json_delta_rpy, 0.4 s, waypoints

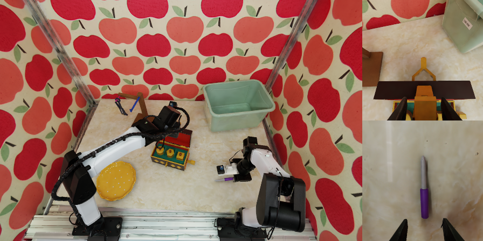R 213 -304 50, -2 20 -98, 100 8 0, 47. L 391 -10 219, 67 -20 -71, -28 -96 0, 43. Camera -87 -64 885, 61 2 -79, 1 -100 -1

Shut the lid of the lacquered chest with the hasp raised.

{"right": {"position": {"x": -0.3, "y": 0.2, "z": 0.0}, "rotation": {"roll": 0.7, "pitch": -0.1, "yaw": -0.4}}, "left": {"position": {"x": 0.5, "y": -0.5, "z": -1.8}, "rotation": {"roll": -0.3, "pitch": -0.5, "yaw": 0.2}, "grip": 0.38}}
